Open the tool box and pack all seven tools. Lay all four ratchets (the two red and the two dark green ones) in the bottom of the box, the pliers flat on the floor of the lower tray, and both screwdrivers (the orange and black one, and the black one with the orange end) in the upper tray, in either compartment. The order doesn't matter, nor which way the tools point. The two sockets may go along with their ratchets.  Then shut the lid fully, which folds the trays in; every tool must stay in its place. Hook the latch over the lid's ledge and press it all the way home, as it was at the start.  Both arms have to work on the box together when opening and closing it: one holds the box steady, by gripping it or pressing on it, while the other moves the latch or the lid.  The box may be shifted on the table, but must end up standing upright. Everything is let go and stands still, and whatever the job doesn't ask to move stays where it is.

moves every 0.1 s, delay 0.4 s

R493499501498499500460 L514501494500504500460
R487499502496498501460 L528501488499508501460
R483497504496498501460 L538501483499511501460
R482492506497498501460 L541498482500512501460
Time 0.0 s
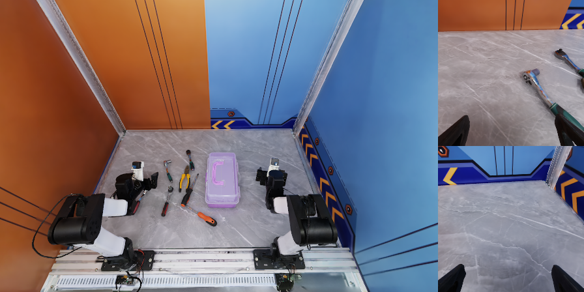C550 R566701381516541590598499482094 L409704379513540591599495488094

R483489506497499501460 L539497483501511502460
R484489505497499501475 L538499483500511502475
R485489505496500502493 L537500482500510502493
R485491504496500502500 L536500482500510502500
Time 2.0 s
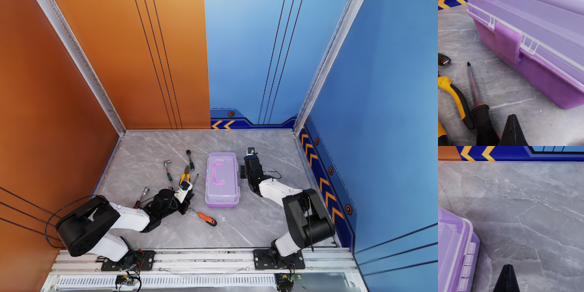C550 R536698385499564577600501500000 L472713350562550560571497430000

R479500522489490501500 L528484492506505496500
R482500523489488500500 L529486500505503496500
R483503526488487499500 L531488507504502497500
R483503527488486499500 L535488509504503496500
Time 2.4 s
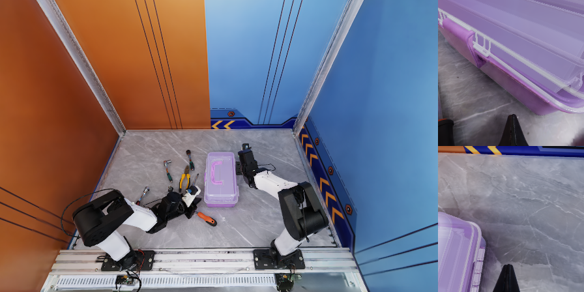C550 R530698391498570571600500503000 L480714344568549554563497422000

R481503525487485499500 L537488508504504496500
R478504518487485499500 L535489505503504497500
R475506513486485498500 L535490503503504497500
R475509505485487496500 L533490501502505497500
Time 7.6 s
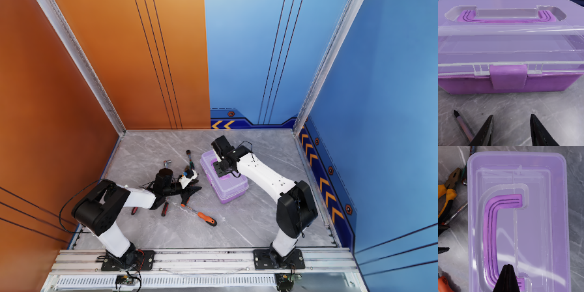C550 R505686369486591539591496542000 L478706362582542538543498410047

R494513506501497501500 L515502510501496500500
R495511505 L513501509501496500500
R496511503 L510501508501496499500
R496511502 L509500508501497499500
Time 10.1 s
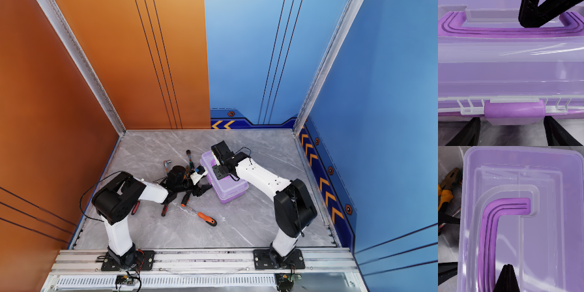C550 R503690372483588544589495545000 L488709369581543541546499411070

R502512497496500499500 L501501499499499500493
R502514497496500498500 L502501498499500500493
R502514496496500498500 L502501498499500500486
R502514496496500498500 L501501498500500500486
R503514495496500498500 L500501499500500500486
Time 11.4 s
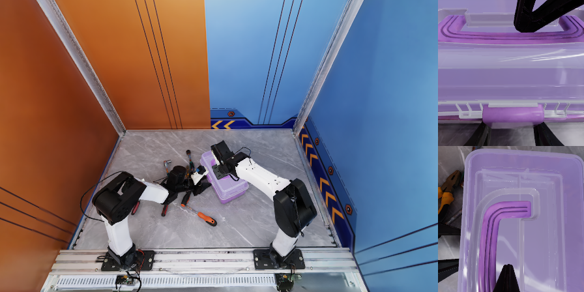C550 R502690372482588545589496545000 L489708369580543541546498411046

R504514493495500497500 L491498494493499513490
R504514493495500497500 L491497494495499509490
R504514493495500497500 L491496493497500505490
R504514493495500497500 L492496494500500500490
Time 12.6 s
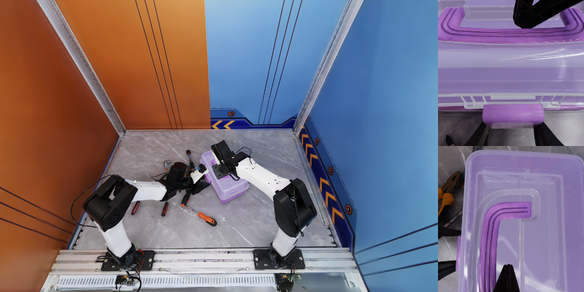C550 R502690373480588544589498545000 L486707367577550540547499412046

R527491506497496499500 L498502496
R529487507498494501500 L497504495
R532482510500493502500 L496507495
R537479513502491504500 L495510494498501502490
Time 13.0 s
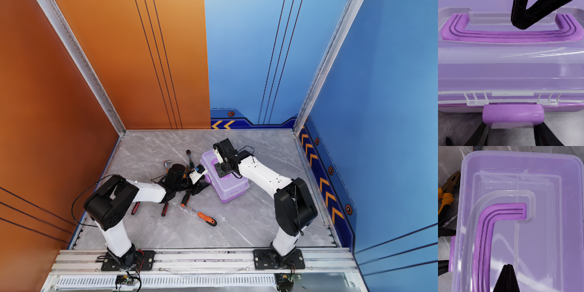C550 R504690374476588541587501548000 L487706368578547541547499412046

R542476517504490506500 L494511494498501503490
R547476520506490507500 L493513493497501504490
R550478522507491508500 L492515493497501505490
R552485523508493509500 L491516493497501505490
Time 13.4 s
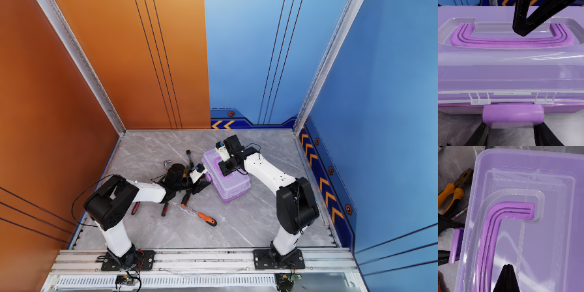C550 R506689375463587532581513558000 L488703368580543541547499412046

R552492522507494510500 L491517493497501505490
R545501518505495508500 L491517493497501505490
R536508514502496507500 L491517493497501505490
R527513509499496506500 L491517493497501505490
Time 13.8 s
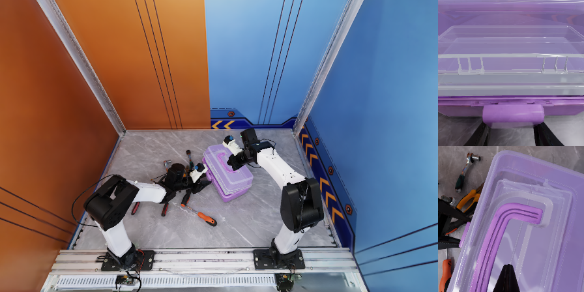C550 R514681379442577528568527569000 L489702368581542542547499412046

R522515506498496506500 L491517493497501505490
R525518506497497510500 L492515493497501505490
R529521507496499514500 L495510494497501504490
R530524507494501518500 L495509495498501503490
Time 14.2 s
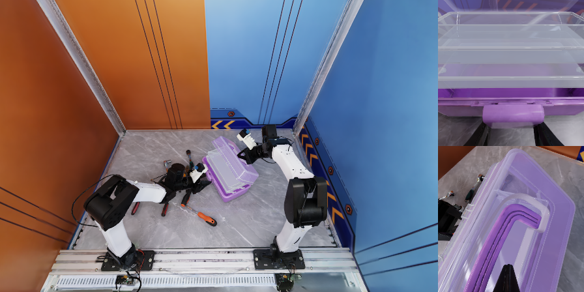C550 R524677384429564529560532574000 L488703368580542542547499412046

R528527505492502519500 L496508495498501503490
R522527501493502519500 L497506495
R517524498494503519500 L498504497
R521520494496505513500 L498502498
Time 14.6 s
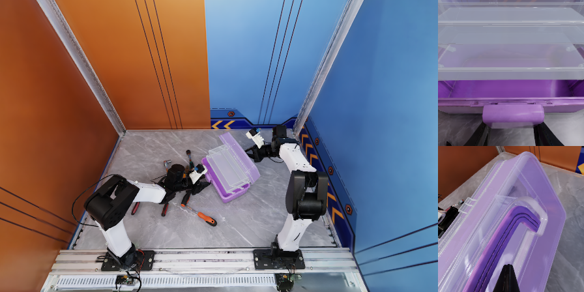C550 R533678390419551530553540575000 L487705368579545541547499412046

R525515490497508510500
R529508484498509506500
R532500480500510504500
R524484489505507502500
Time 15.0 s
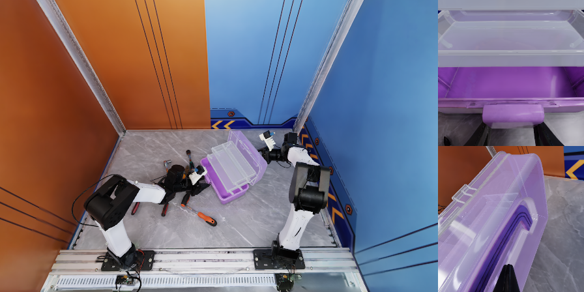C550 R543685392413535535549549572000 L486707367579547540546499411046

R526478488509507499500
R526479485510507496500
R518481486509505496500
R522488488508507494500
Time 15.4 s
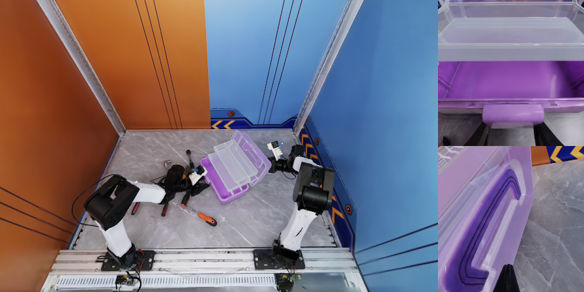C550 R553694386416536541554558560000 L486707366579547540545499411046

R523495489507508492500
R521504491506509491500
R519509496506509491500
R515513501507508492500
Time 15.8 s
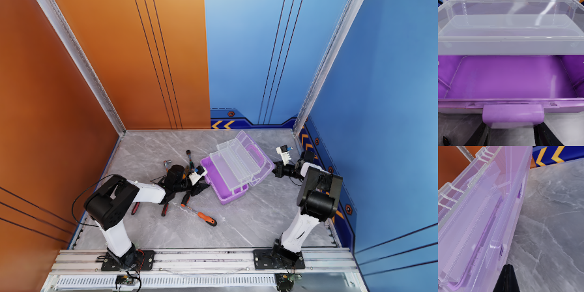C550 R561694382421536549561556557000 L486707366579547540545499411046

R513514504507509492500
R510515506507509493500
R509516508506509494500
R507514510506508495500
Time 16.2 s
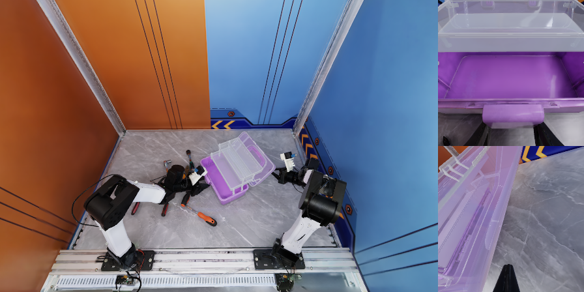C550 R565702377428541555569552551000 L486707366579547540545499411046

R505513511506508495500 L500500500500499499490
R503509510507508495500 L500500500501499498490
R500506511508507496500 L500500500501500496490
R505498506508505496500 L501500500502500495490
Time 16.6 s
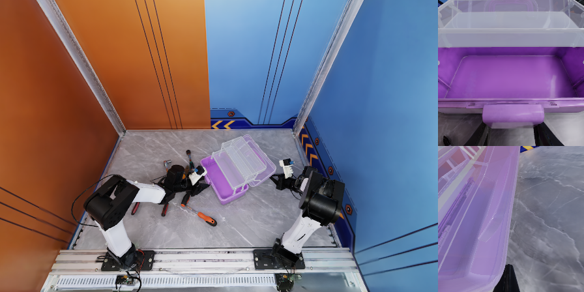C550 R566712375435545561575548545000 L486707366579547540545499411046

R510490501509502497500 L501500501502500494490
R514489493506501497500 L503501500503501493490
R515489487505501498500 L504502501503502493490
R513484485504500498500 L505502501503502493490
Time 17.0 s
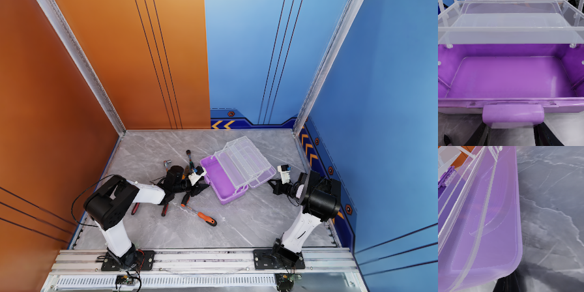C550 R566719374440546566579547539000 L486707366579545541547499412046

R508480486503499499500 L504501500502502495490
R504477489503498499500 L504500500502502495490
R502476492504497500500 L504500500501502496490
R501477494504497500500 L504501500501502496490
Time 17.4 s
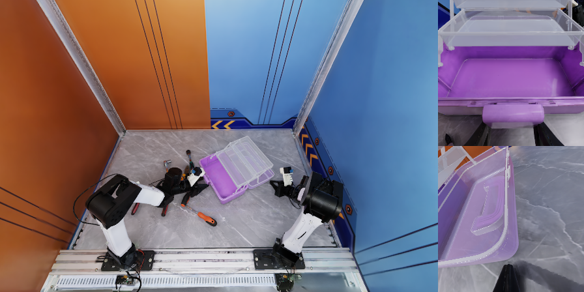C550 R570719371443546568581544538000 L485707366581540543547499412046

R501478495504497501500 L504501500501502497490
R501477496505497500500 L504501500501502497490
R503475497506498500500 L504501500501502497490
R503475499506498500500 L504501500501502497490
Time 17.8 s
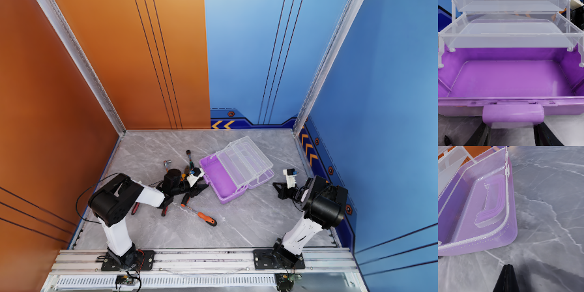C550 R572717367444547568582544537000 L485707366582538544547499412046

R502477501506498500500 L504501500501502497490
R501479502506497500500 L504501500501502497490
R501480504506497500500 L504501500501502497490
R502480505507498500500 L504501500500502498490
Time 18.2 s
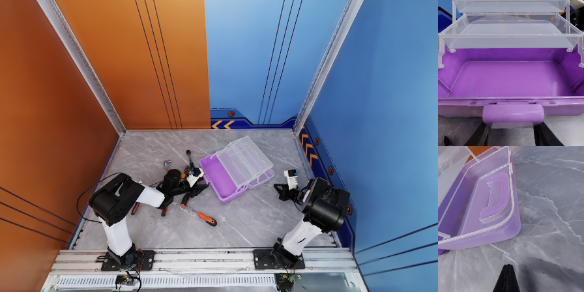C550 R572715365443548567582545537000 L485707366582536544547499412046

R503479506507498500500 L504501500
R503479507507498499500 L504501500
R503479507507498499500 L504501500
R503479507507499499500 L504501500
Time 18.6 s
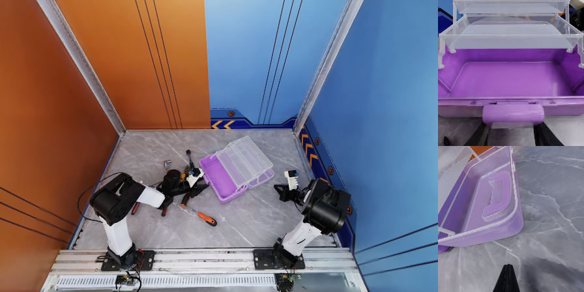C550 R572715364442548566581546537000 L485707366582536544547499412046

R503479507507499499500 L504501500
R503479507507499499500 L504500500
R503480507507499499500 L503499500
R503480507507499500500 L503499500
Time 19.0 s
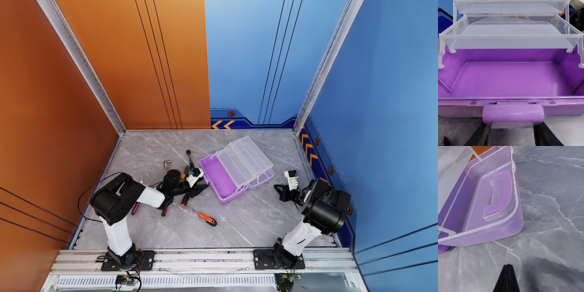C550 R572715364442548566581546537000 L485707367583535544547499412046

R503480507507499500500 L503499499
R503480507507499500500 L503499499
R503480507507499500500 L503499499
R503480507507499500500 L503499499
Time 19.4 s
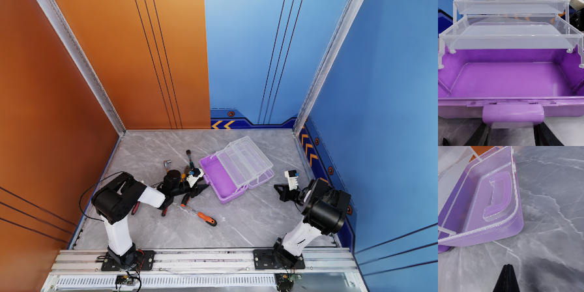C550 R572715364442548566581545537000 L486707367583535544547499412046

R503482507506499499500 L503500499
R503487505505499499500 L503499499
R502494503 L503499499
R500498500 L503499499
L503499499
L503499499
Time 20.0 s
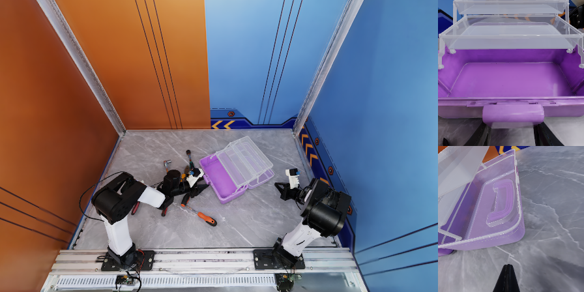C550 R572710365442544568581542541000 L486707367583535544547499412046

L503499499
L502500499
L502500498
L501500498
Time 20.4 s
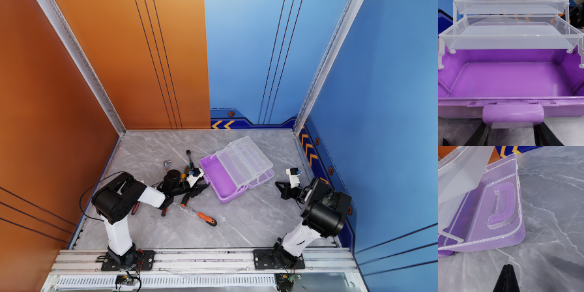C550 R572710365442544568581543541000 L486707367583535544547499412046

L501500498
L501500499500501499540
L501500498500501499540
L500499500501500500525
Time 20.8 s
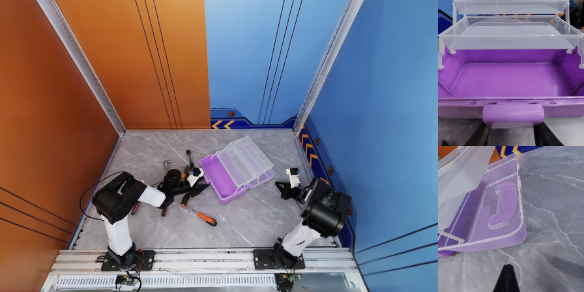C550 R572710365442544568581543541000 L486707367583535543547499412046

L500495503504499500500
L486488500502497501500
L473483497500495501500
L468479502494491503500
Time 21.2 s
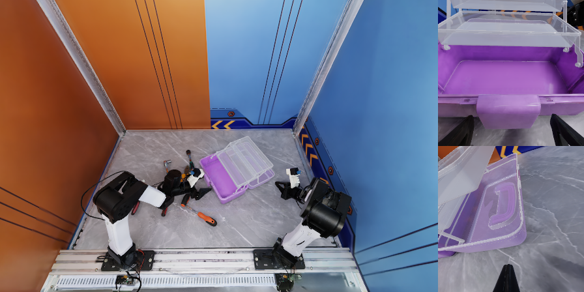C550 R572710366442544569581543541000 L487709366584536540545494411084

L469477508490489504500
L478484514486488505500
L482491518483486507500
L484494520482485508500
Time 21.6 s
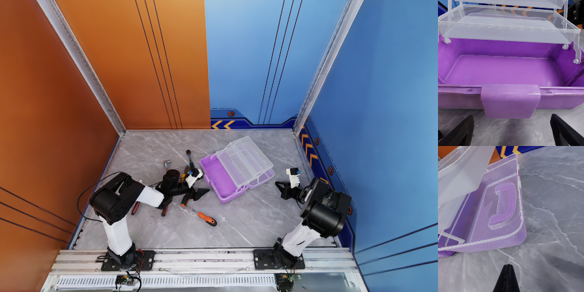C550 R572710366442544569581542541000 L481707365583538541548491413084

L482494520481484509500
L480494522482483509500
L479493522482482509500
L479496521482482510500
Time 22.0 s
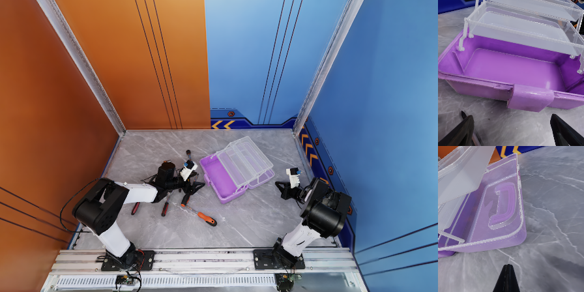C550 R572710365442544569581542541000 L477703369577549541556477420084

L479500520482481510500
L479506520481481511500
L477511519481480512500
L477512519482480512500
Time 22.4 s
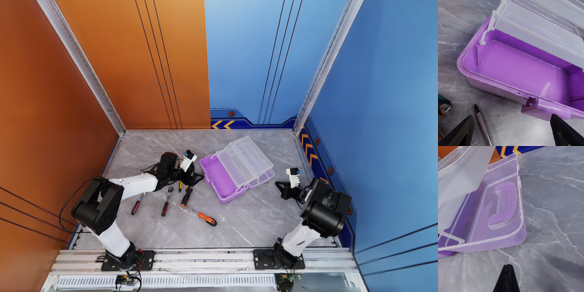C550 R572710365442544568581542541000 L475699376570560540567466434084

L476510519483479512500
L476509519484478513500
L476509519484478513500
L476510519485478513500
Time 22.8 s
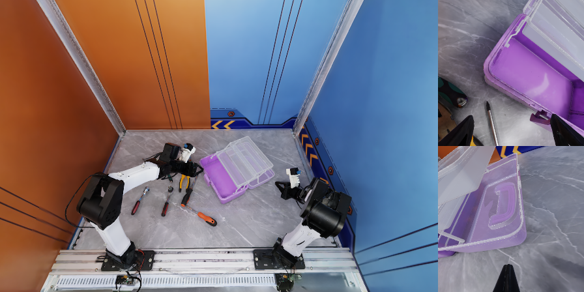C550 R572710365442544568581542541000 L472699382559572537578459453084

L475512518486477513500
L473513517486477514500
L473512517486477515500
L477509511491483513500
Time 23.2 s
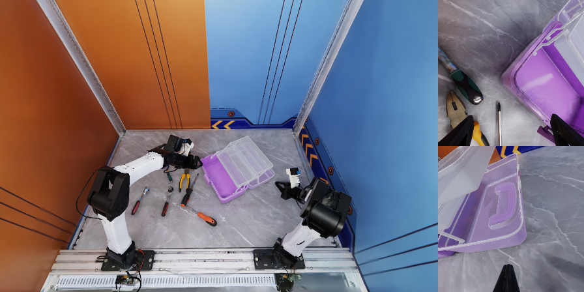C550 R572710365442544568581542541000 L469701389548581533588458476084

L477508509491484512500
L476508506491485512500
L478506510492486512500
L479506506495489511500
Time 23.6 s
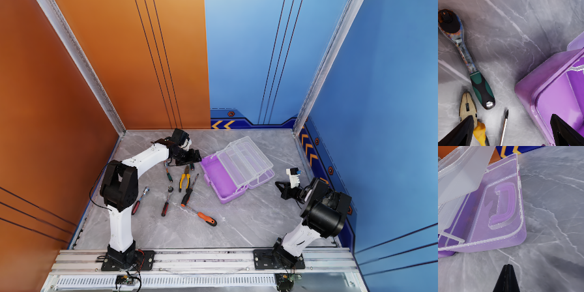C550 R572710365442544568581542541000 L467703396536589529593463499084

L480506503495491510500
L480505503495491510500
L481504508496491510500
L481505508495490511500
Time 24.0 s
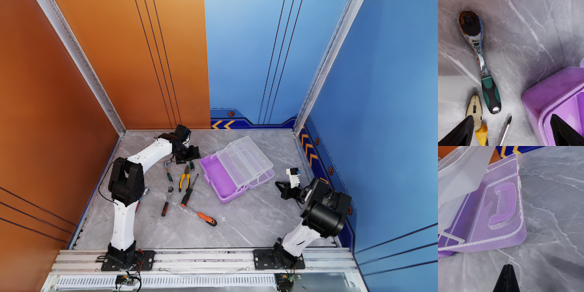C550 R572710365442544568581542541000 L464705398529592525594467513084

L480506506495491511500
L481505502496493510500
L481504498498496509500
L482503497499497508500
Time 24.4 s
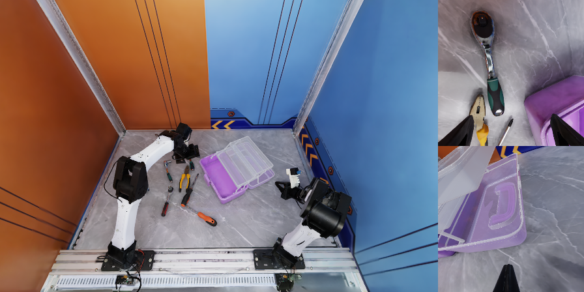C550 R572710365442544568581542541000 L463705400524594522593471522084

L484501499500498508500
L485501500501499508500
L485501500501499508500
L486501501501499507500
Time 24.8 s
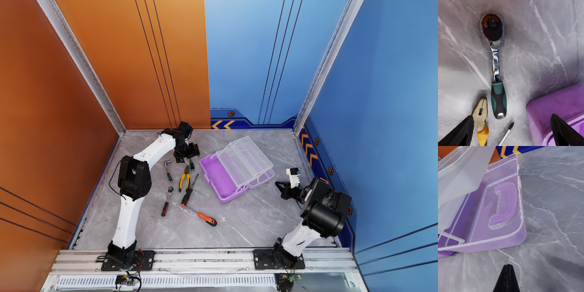C550 R572710365442544568581542541000 L462706401521596520593474527084

L486501501501499507500
L486501501501500507500
L486501501501500507500
L486501501501500507500
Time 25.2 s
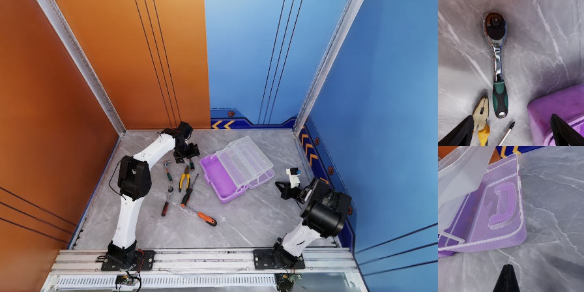C550 R572710365442544568581542541000 L462707400521596519592474528084

L486500501501500507500
L487500501501500507500
L488500502502500506500
L490500502502500506500
L491500502502500506500
L491500502502500505500
L491500501502501505500
L492500501502501505500
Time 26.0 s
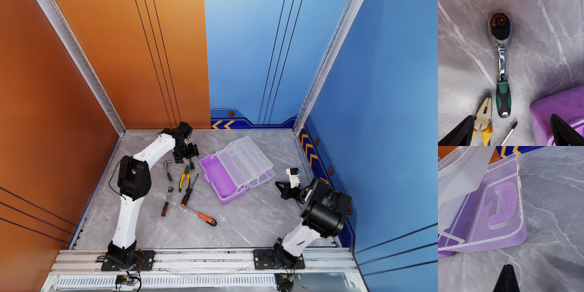C550 R572710365442544568581542541000 L461707400519596519593476529084

L491500501502501505500
L492500501502501505500
L492500501502501505500
L492500501502501505500
L492500501502501505500
L491500501502501505500
L493500501501501504500
L494500500501501503500
L496499500
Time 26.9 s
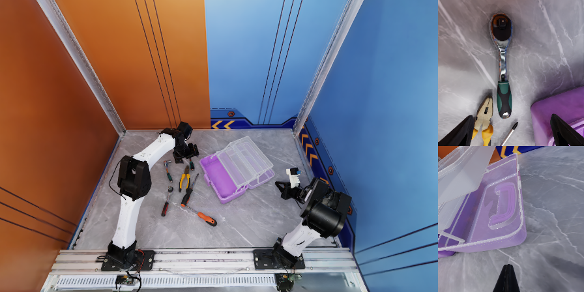C550 R572710365442544568581542541000 L460707400518596519593477529084

L496500500
L494510505500498502493
L492518509500497502493
L491522511500497502486
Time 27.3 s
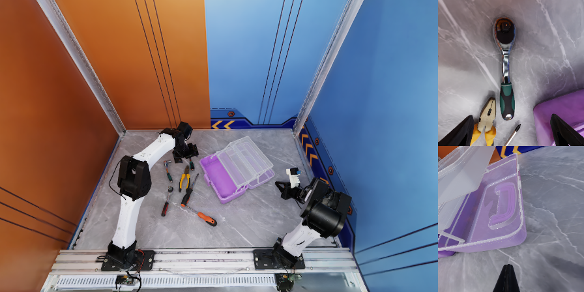C550 R572710365442544568581542541000 L459707401516597520593478528084

L492525511500497501486
L495522509500497501486
L498519507501498501486
L498516504500498501486
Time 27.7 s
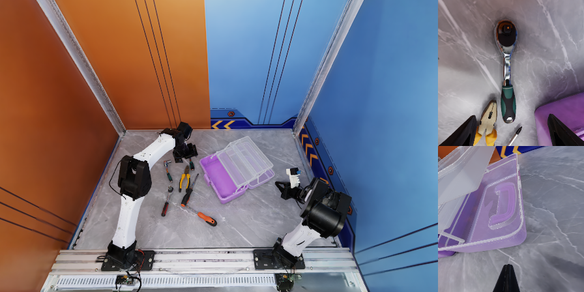C550 R572710365442544568581542541000 L458710402515597520593479529073

L498516502500498501486
L498516502499498501490
L498518501499499502495
L498518501
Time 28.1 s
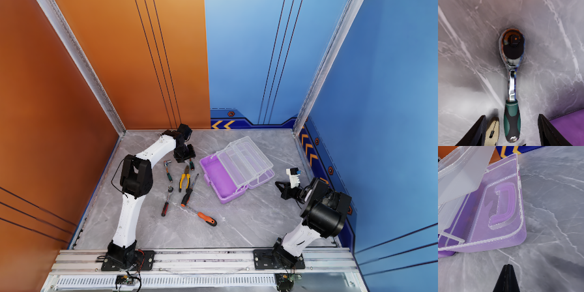C550 R572710365442544569581542541000 L458714405515597521593479530051

L499517501
L499515501
L498513500
L498511499
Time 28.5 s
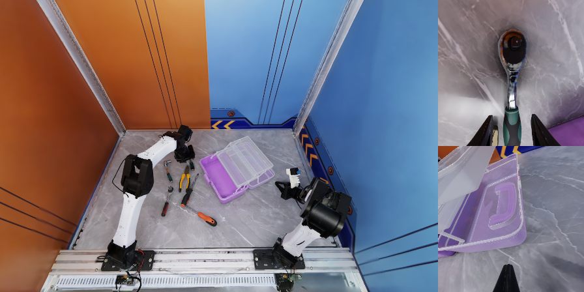C550 R572710365442544569581542541000 L458717405515597521593479531042

L498509498
L498508498
L498509498
L498509498
